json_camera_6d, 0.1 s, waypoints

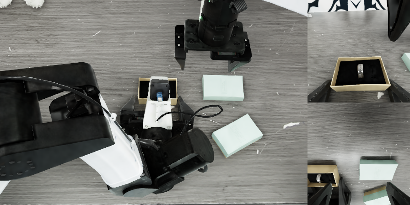R 102 -73 786, -3 51 86, 100 4 2, 89. L 6 0 810, 0 -68 74, 100 3 3, 85. Camera 733, 2 -46 -89
{"right": {"position": [0.102, -0.073, 0.786], "rotation": [0.026, -0.862, 0.507, 0.999, 0.040, 0.016], "gripper": 0.089}, "left": {"position": [0.006, 0.000, 0.810], "rotation": [0.042, -0.735, -0.677, 0.999, 0.029, 0.030], "gripper": 0.085}}

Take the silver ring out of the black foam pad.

{"right": {"position": [0.052, -0.067, 0.776], "rotation": [0.042, -0.782, 0.622, 0.999, 0.044, -0.013], "gripper": 0.089}, "left": {"position": [0.008, -0.004, 0.805], "rotation": [0.036, -0.705, -0.708, 0.999, 0.019, 0.033], "gripper": 0.086}}
